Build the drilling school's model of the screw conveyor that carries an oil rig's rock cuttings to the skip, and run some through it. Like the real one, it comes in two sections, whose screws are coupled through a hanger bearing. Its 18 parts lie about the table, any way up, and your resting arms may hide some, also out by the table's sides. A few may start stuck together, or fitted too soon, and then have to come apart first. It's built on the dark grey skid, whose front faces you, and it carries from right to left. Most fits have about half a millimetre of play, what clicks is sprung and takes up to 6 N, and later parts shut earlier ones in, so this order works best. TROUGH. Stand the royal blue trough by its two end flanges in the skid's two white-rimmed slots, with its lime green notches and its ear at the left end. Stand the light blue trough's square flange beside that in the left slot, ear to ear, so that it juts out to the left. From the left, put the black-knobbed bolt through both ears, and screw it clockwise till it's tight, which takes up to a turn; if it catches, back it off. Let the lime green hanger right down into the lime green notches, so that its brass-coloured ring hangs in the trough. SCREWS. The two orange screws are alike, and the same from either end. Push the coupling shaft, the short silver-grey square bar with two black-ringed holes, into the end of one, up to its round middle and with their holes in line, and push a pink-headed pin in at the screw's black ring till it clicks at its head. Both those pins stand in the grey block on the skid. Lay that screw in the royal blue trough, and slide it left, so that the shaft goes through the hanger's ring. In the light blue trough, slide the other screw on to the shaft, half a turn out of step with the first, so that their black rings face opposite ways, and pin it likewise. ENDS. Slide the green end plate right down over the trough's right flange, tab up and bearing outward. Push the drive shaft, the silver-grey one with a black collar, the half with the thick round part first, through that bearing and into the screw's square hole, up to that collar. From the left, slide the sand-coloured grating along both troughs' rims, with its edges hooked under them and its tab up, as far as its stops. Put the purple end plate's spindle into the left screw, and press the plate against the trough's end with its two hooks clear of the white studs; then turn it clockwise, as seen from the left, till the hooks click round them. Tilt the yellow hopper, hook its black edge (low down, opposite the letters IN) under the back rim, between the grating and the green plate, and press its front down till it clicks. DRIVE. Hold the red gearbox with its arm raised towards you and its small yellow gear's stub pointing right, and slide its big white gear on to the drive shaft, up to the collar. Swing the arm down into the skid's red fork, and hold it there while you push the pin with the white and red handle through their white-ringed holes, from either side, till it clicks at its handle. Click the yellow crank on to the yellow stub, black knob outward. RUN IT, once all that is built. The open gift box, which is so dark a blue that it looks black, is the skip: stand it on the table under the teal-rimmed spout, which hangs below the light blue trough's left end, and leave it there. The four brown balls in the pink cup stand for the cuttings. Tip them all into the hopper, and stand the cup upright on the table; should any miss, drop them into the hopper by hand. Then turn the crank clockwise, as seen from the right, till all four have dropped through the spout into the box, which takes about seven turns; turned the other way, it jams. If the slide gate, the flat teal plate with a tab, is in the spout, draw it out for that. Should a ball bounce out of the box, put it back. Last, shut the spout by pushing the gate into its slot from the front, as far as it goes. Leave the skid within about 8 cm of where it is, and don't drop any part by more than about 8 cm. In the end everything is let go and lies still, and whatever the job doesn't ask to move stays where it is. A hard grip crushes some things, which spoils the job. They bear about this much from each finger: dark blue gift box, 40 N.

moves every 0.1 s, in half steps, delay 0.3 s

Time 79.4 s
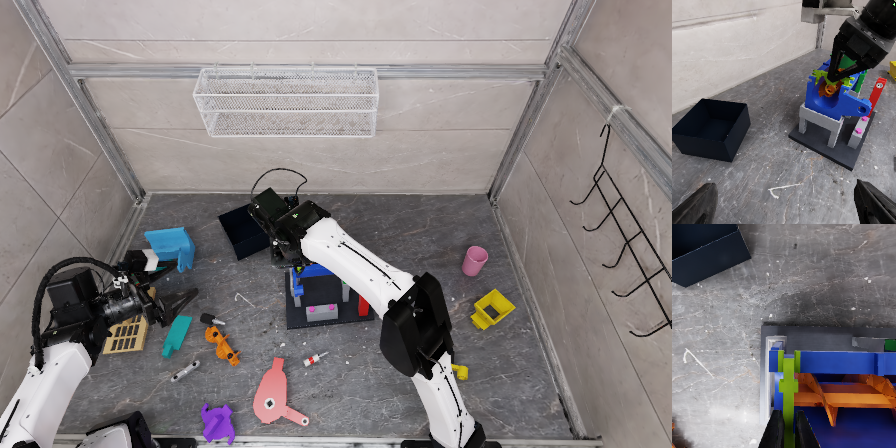C550 R478676373493590544599502512009 L424666353573525564566499425088

R498496512
R497500509
R497502508
R498502506
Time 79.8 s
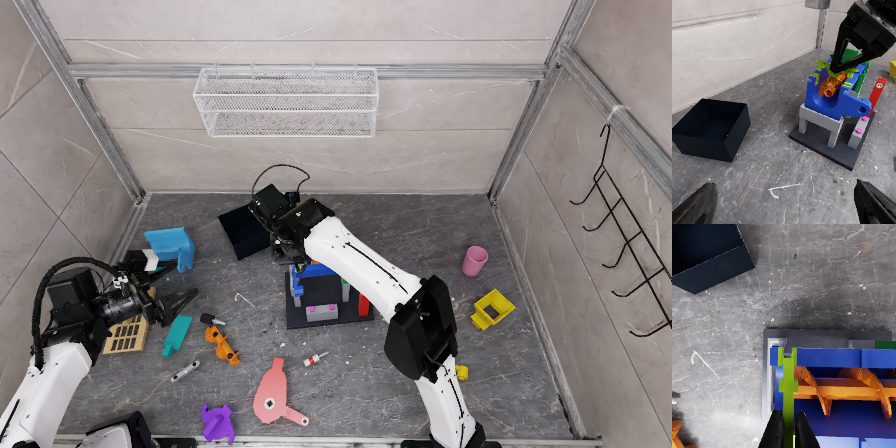C550 R479672373492588547599503512009 L424666353573525564566499425088

R499504504
R499504502
R499504502
R500506500
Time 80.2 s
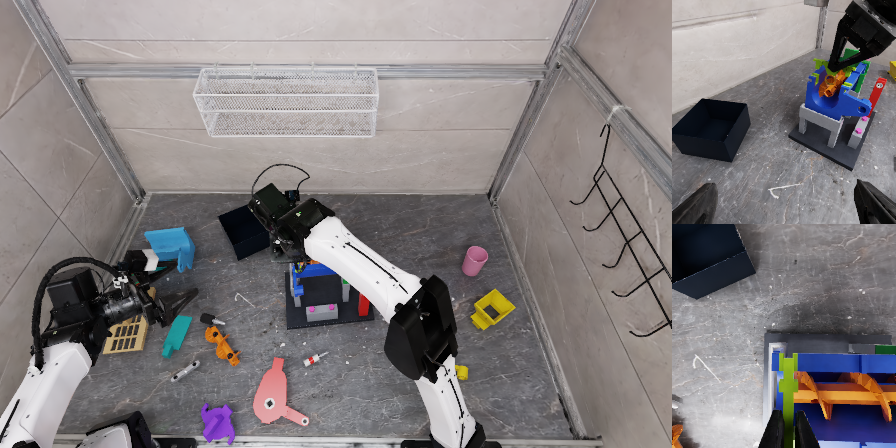C550 R478672374492587548599503511009 L424666353573525564566499425088

R500504500
R500504500
R500504500
R500504500
R498504499
R498508499
R497512501503502499492
R501516498
R502522494
R500512494
R498496495
R499492496
